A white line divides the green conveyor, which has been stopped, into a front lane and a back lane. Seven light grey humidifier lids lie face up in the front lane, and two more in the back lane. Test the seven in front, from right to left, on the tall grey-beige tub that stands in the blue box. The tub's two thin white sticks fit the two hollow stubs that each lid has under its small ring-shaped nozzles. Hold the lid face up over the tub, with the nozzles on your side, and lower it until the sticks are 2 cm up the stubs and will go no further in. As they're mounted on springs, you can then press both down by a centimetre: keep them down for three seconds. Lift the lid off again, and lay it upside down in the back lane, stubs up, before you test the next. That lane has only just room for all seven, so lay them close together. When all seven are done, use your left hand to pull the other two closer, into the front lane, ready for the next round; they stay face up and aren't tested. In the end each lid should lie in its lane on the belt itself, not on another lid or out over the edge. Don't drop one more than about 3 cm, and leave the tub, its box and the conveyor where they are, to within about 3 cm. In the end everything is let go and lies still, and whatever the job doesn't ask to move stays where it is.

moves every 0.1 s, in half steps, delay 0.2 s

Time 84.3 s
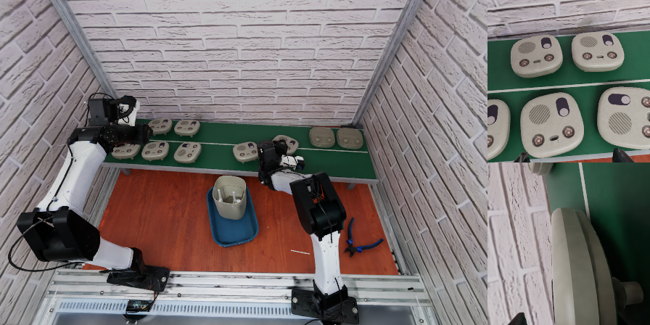C553 R537687412539531587483595474051 L408646397512565575599499486052

hold
hold
hold
R501502497499500498462
R501502497499500498462
R502500499500500500480
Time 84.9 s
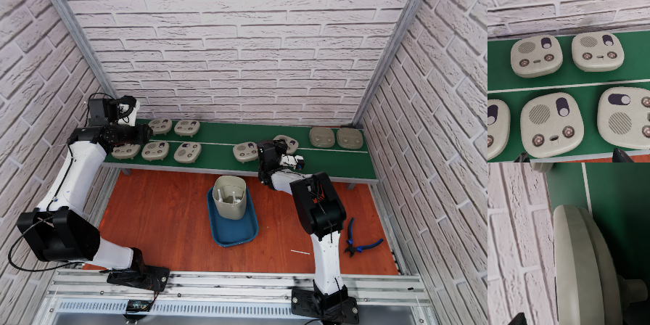C553 R536686413539531587484595474033 L408646397512565575599499486052

R502500499500500500489
R502500499500500500489
R502500499500502500489
R501500497497502499490
R502498495
R498480490495500498490
R496462484492500497490
R484424476495500493490
R473386470501500491490
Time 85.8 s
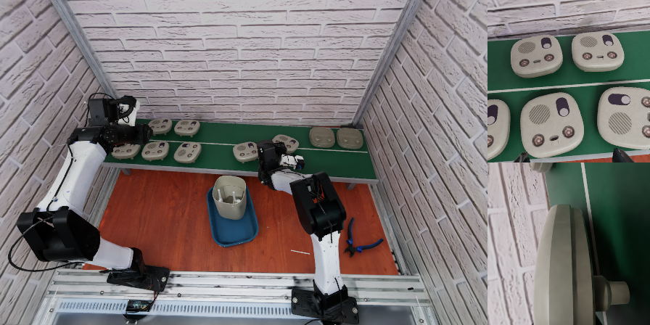C553 R537686413539532586484595472025 L408646397512565575599499486052

R446348461512496491490
R419314457525492492490
R400300442534490493490
R396302431536490494490
R398324415536490494490
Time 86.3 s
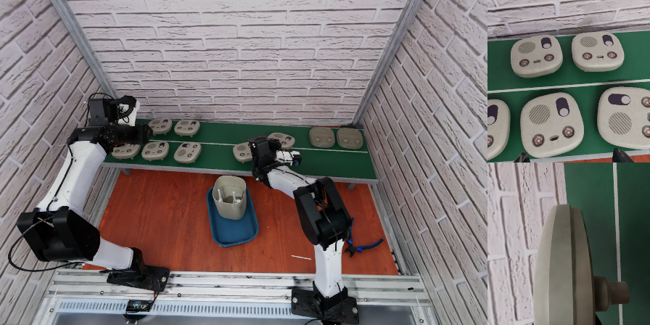C553 R525671406535531589493595470025 L408646397512565575599499486052

R400340404535492495490
R407356388535492497490
R413372375535492501490
R425390362534492506490
R432400357534492510490
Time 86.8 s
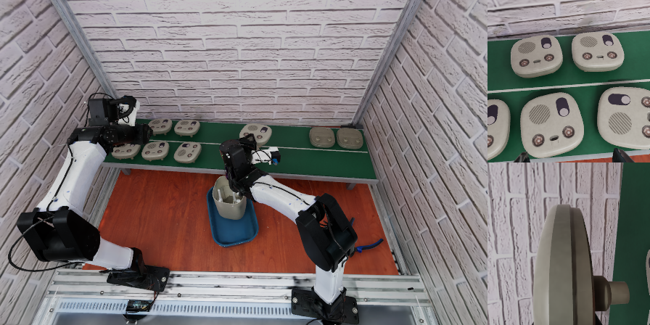C553 R500649388523515596503599484025 L408646397512565575599499486052

R444424350532492516490
R454444348528492521490
R470478362521492522490
R481500379517492521490
R498518417514496518490
